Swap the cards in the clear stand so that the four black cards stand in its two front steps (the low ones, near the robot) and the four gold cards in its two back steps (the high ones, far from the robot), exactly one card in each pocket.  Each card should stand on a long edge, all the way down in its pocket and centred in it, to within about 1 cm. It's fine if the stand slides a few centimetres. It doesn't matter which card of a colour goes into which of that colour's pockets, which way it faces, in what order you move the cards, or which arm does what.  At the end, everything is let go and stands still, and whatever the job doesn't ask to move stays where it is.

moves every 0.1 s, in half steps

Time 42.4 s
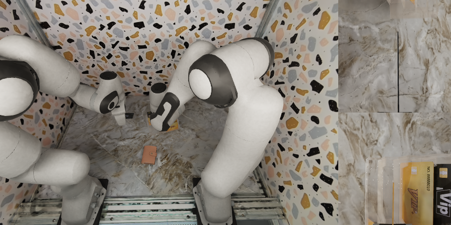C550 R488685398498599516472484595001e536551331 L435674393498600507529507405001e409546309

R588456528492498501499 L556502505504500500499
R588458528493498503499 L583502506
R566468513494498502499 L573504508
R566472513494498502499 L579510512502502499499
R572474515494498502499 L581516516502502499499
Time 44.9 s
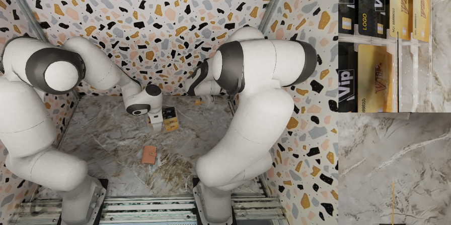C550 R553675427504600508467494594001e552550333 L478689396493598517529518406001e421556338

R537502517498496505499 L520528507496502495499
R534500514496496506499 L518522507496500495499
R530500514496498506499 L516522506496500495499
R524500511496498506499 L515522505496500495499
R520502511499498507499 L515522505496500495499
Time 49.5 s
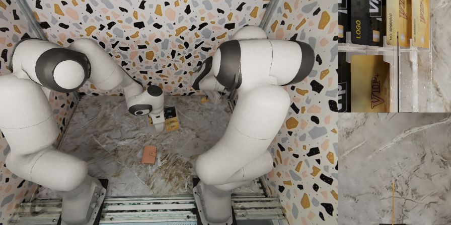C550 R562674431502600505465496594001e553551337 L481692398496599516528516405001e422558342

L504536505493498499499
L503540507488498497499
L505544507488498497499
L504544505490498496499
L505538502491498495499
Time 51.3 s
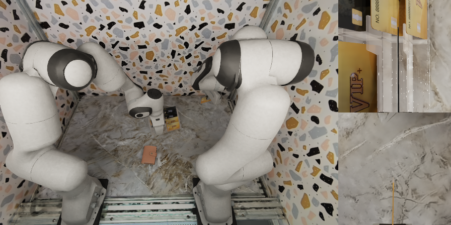C550 R562674431502600505465496594001e553551337 L481699396496599511529511405001e423562347

L503512497
L503508497
L504506498
L502504499
hold
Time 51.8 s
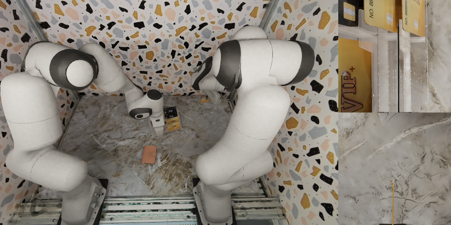C550 R562674431502600505465496594001e553551337 L481701396497599510528510405001e424563348

hold
hold
hold
hold
L502498504
hold
L502498504
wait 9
L497498497500498500514
L497498497500498500507
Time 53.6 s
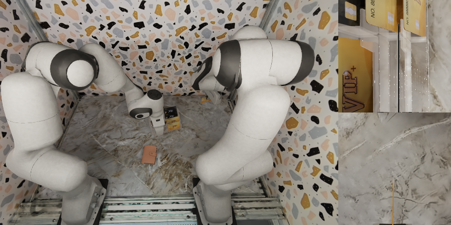C550 R562674431502600505465496594001e553551337 L481701396497599510529511405005e424563348

L496494510500498500507
L496490526500496500500
L494488531
L491486530
L487486514
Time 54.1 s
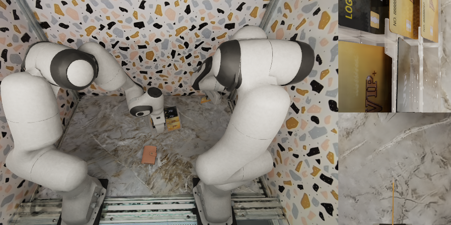C550 R562674431502600505465496594001e553551337 L481699400497599512531512406005e423563349

L483486501
L483476490
L483466485
L485444489494504502500
L484422492496504502500
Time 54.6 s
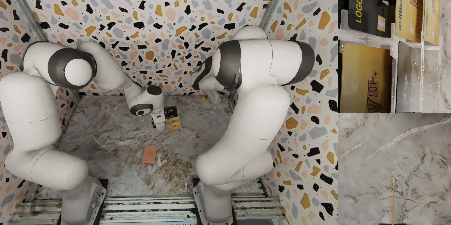C550 R562674431502600505465496594001e553551337 L481697401498599510533510406005e422562348

L487418510491504499500
L488424523488504498500
L486438530486506497500
L489454531486506497500
L493468525486504497500
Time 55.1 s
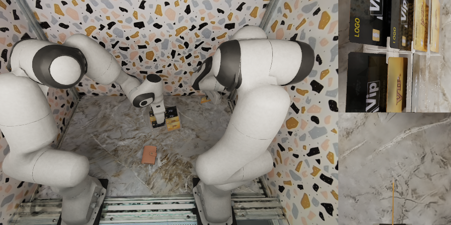C550 R562674431502600505465496594001e553551337 L481687406499600505533505406005e418559345

L496482517488504497500
L500492511488504497500
L501500508487506495500
L504506509485506495500
L503508512484506494500
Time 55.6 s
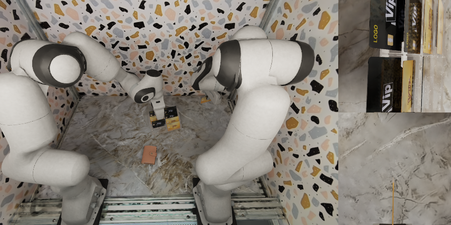C550 R562674431502600505465496594001e553551337 L481685410499600501533501406005e417560346

L504510514484504494500
L503506507489504494500
L503504503491504495500
L503500497492506497500
L501496493492506497500
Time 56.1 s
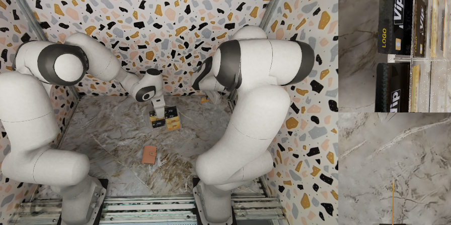C550 R562674431502600505465496594001e553551337 L482687412500600498533498406005e417562349

L500496494494506496500
L500496494494506496500
L498496494495504498500
L497498497
L497498497
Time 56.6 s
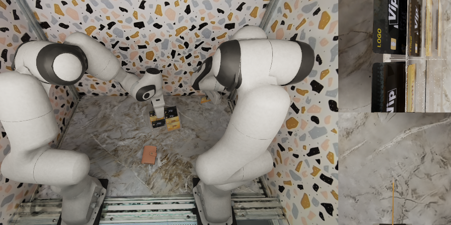C550 R562674431502600505465496594001e553551337 L482686411502600495531495405005e416562350

hold
hold
hold
L500498500500502500540
L500498500500504500540
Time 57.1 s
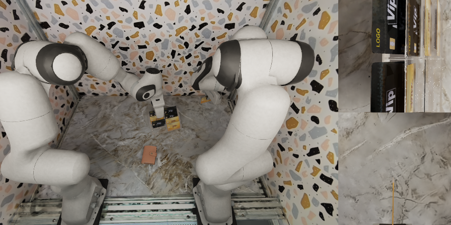C550 R562674431502600505465496594001e553551337 L482686411502600495530495405029e416562350

L500500500500504500540
L498498501500502500519
L498500501500500500508
hold
L500504500
L499510498
L501516497
L501522497
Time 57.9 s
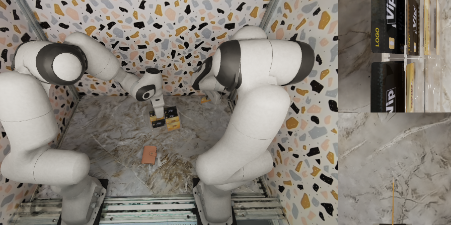C550 R562674431502600505465496594001e553551337 L482687411502600495530495405058e416562350

L501520497
L502518499
L500514500
L501512502
L502510504
L502510504
L502510504
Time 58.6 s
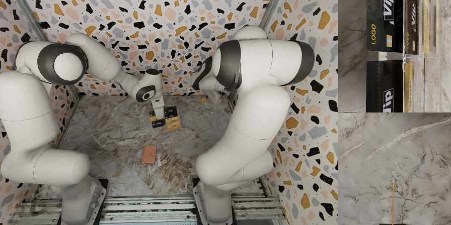C550 R562674431502600505465496594001e553551337 L482688411502600494530494405058e416562351

L501508502
L503506501
hold
hold
hold
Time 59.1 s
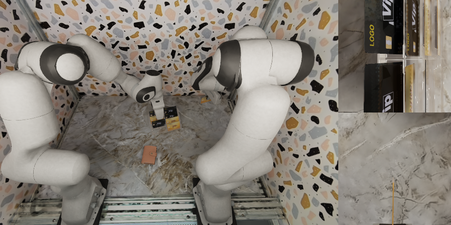C550 R562674431502600505465496594001e553551337 L482689410502600494529494405058e417563351

hold
hold
hold
hold
hold
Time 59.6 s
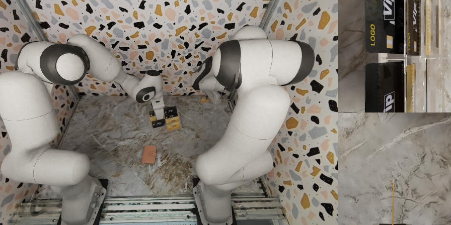C550 R562674431502600505465496594001e553551337 L482689411502600495529495405058e417563351

L497494499500500500460
L497492497500500500460
L496488495500500500460
L496484495500500500477
L496482495
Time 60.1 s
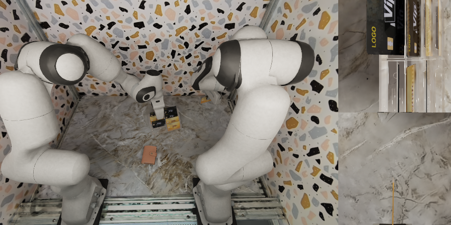C550 R562674431502600505465496594001e553551337 L482689411502600495529495405001e417563351

L496484495
L496482495
L497482497
L494472496503500501499
L490462496505500502499
L490454496508500503499
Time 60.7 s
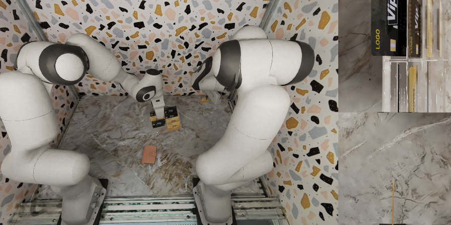C550 R562674431502600505465496594001e553551337 L482687412502600496529496404001e417562350

L487448495508500503499
L486438488511500506499
L486430482514500507499
L496446450517500510499
L506462422520500511499
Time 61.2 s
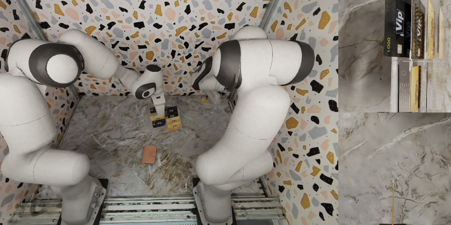C550 R562674431502600505465496594001e553551337 L483679412501600504530504405001e417558344

L504478422515500509499
L507498413514502507499
L505508413516500506499
L498512427513500505499
L496530439510500504499
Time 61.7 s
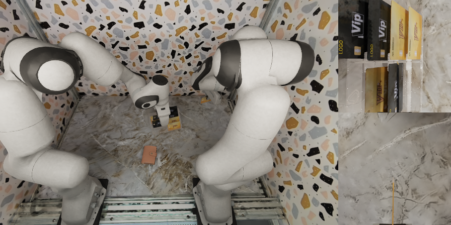C550 R562674431502600505465496594001e553551337 L488681398497599513529513405001e420555338

L491540454508500503499
L489548468508500503499
L489538479
L493540488
L495540493
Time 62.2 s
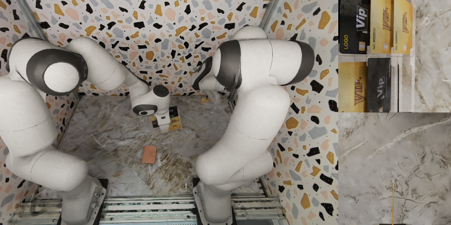C550 R562674431502600505465496594001e553551337 L488687393495598517528518406001e423556339

L495540498
L496538500
L498534501
L501530502
L503526503
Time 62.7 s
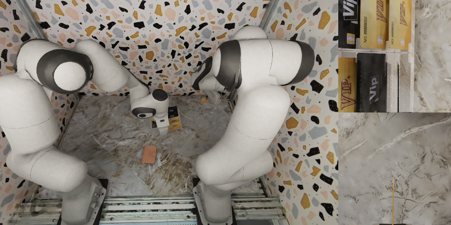C550 R562674431502600505465496594001e553551337 L486693393495598517528518406001e424559342

L504526505
L504524505
L504518505
L504514505
L504508505
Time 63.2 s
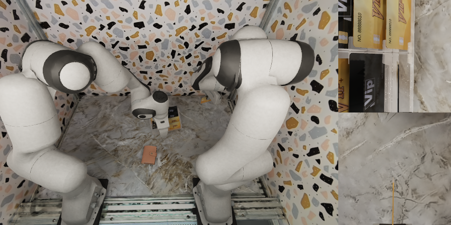C550 R562674431502600505465496594001e553551337 L487696393495598517528517406001e425560344

L503506503
L502504504
L502506504
L502506504
L503504501
L503504501
hold
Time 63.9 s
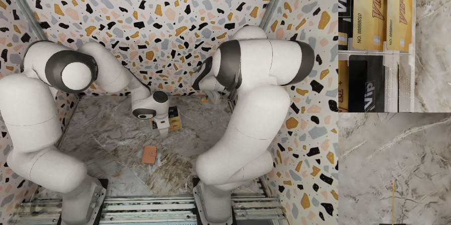C550 R562674431502600505465496594001e553551337 L487696393495599517528517406001e426561345

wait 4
L501498502
L503498503500504500499
L503498503
L503498503
hold
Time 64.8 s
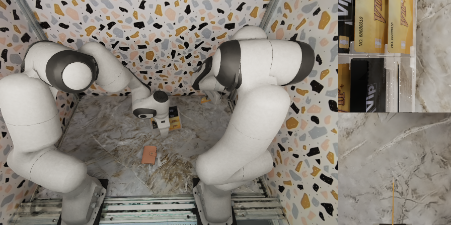C550 R562674431502600505465496594001e553551337 L488696394496598517528517406001e426561345

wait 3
L503508501
L506514504
L506520504
L505524502
L502526506493502499499
L499528507488500497499
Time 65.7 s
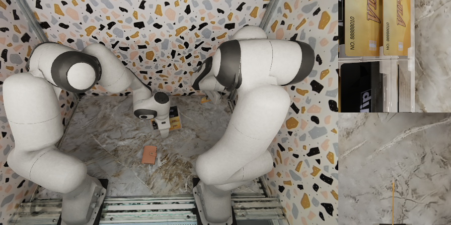C550 R562674431502600505465496594001e553551337 L488699394495599516526517405001e427563347

L499526507490500496499
L498526505491498495499
L498518501492498497499
L498516496495498498499
L498514494
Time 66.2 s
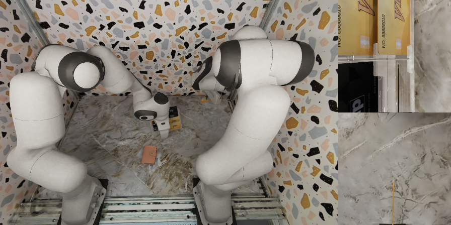C550 R562674431502600505465496594001e553551337 L488703394496599513526513404001e427566351

L498510496
L499506492
L499502487
L498500490
L498498490
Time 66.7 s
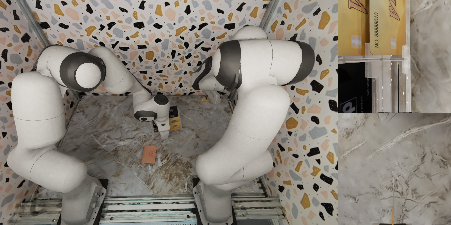C550 R562674431502600505465496594001e553551337 L488705393497599512526513404001e428566351

L495498493
L493498494
L493498494
L493498494
L495498493
L495498493
L498496494
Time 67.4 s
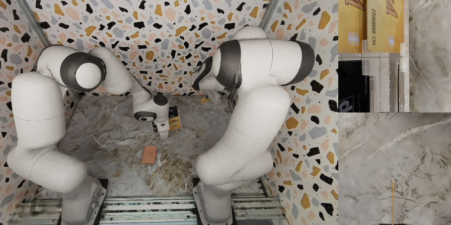C550 R562674431502600505465496594001e553551337 L488705392497599512526512404001e428566351

L498496496
L499494498
L500494500
L498494501
L498494501
L498494501
L498494501
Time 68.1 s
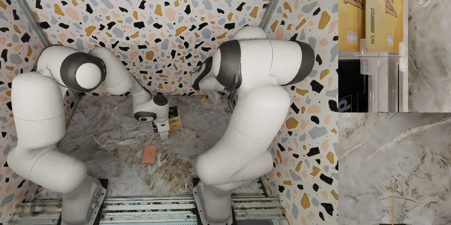C550 R562674431502600505465496594001e553551337 L488705392497599512527512404001e428566351

L498494501
L497496499
hold
hold
hold
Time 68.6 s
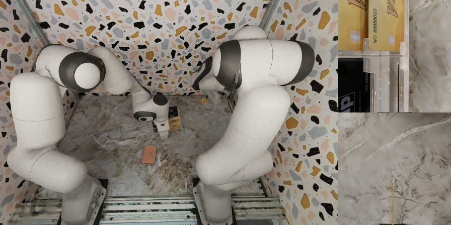C550 R562674431502600505465496594001e553551337 L488704392497599512527512405001e428566350

hold
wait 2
L503502503500502500514
L503502503500502500507
L503504516500502500506
L499506529
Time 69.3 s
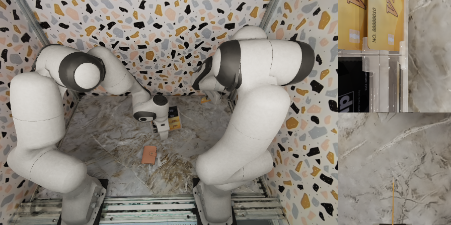C550 R562674431502600505465496594001e553551337 L487704392497599512528512405002e428566350

L498502536500502500505
L498498536500502500505
L496494526498504501505
L493490514
L492482506
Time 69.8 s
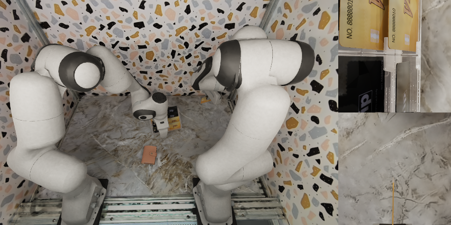C550 R562674431502600505465496594001e553551337 L487703396497599512529513405004e427565350

L492472501
L499448503
L503426507501504502500
L524430527505504502500
L544442542510504504500
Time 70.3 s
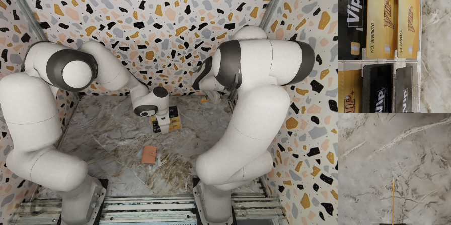C550 R562674431502600505465496594001e553551337 L489694397497599514529514405004e425562346

L562460554511504506500
L556482546506504504500
L563490547508502503500
L563500547508502503500
L563506552508500503500
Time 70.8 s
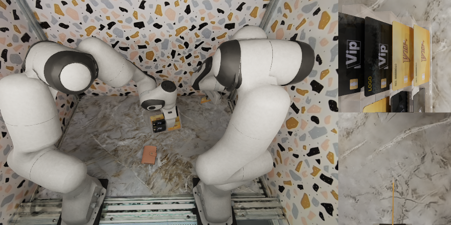C550 R562674431502600505465496594001e553551337 L497686403496598520527521406004e427561344

L559510551506500504500
L547516545506500504500
L539530540506500504500
L530540535
L524546531
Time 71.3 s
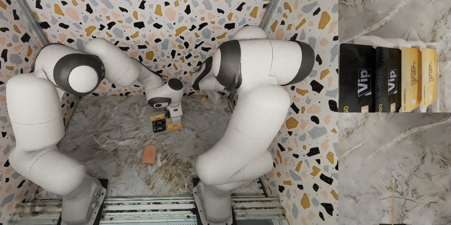C550 R562674431502600505465496594001e553551337 L504685407495597523527523406004e430563346

L521546530
L520544531
L520540531506500504500
L521540530506500504500
L520536526506500504500
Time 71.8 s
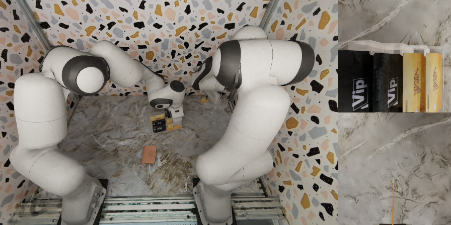C550 R562674431502600505465496594001e553551337 L505689409494597523527524407004e432566348

L517532525505502502500
L514528522
L510524524
L509522522
L509522522
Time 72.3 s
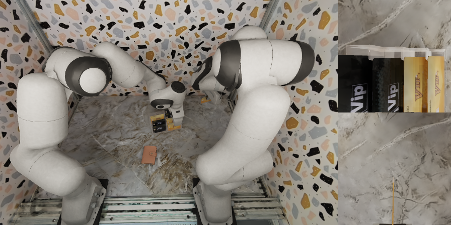C550 R562674431502600505465496594001e553551337 L506690410494597524527525407004e433568350

L510522518
L508518514
L504510509
L500502504
L498494501
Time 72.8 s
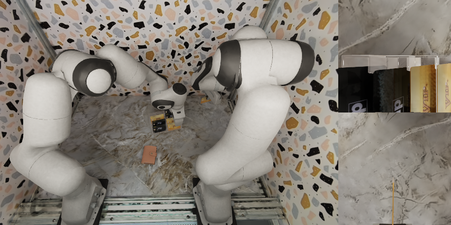C550 R562674431502600505465496594001e553551337 L508694412493597525526526407004e435571352

L495490498
L495492498
L494492496
L494492496
L494492496
L496492495
L496492495
L496494495
L495496493
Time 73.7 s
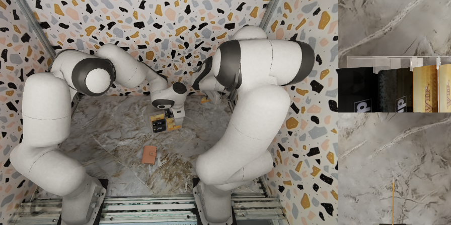C550 R562674431502600505465496594001e553551337 L508693412493597525526526407004e434571352

L495498493
L496500495
hold
hold
hold
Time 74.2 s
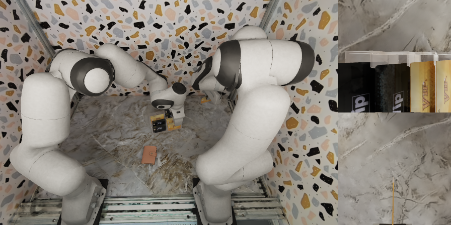C550 R562674431502600505465496594001e553551337 L507693412493597525526526407004e434570352

hold
L503502501500500500540
L503502501500500500540
L503502501500500500537
L503502501500500500516
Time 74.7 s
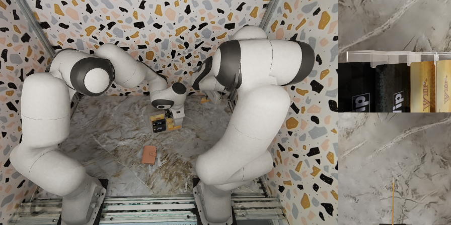C550 R562674431502600505465496594001e553551337 L507693412493597525526526407050e434570352

L503502501500500500507
hold
L501506497
L498512496
L498512496
L498516496
L498520494
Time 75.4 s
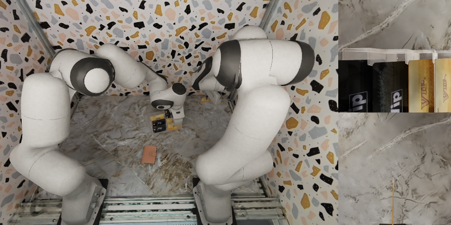C550 R562674431502600505465496594001e553551337 L506693411493597525526526407053e434570352

L498520496
L499518498
L503516501
L503514503
L503512503
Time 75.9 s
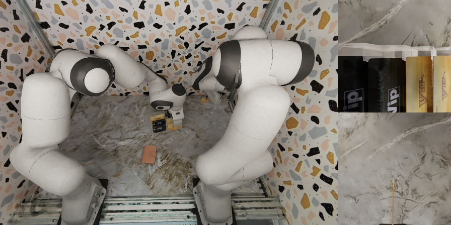C550 R562674431502600505465496594001e553551337 L506694411493597525526526407053e434570352

L503512503
L504512500
L504510500
L504508500
L503506503
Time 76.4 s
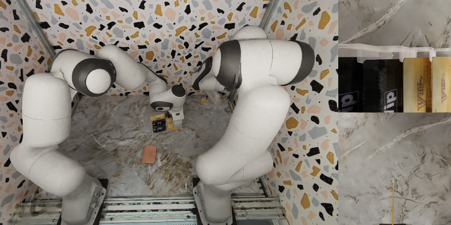C550 R562674431502600505465496594001e553551337 L506695410493597525526526407053e435570352

L502504504
L500502506
L500500506
L502500506
L502500504
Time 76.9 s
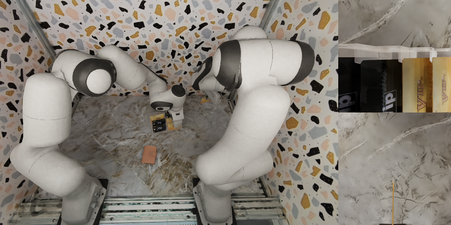C550 R562674431502600505465496594001e553551337 L506695411493597525526526407053e435571352

hold
hold
hold
hold
L499498498500500500460
L499496498500498500460
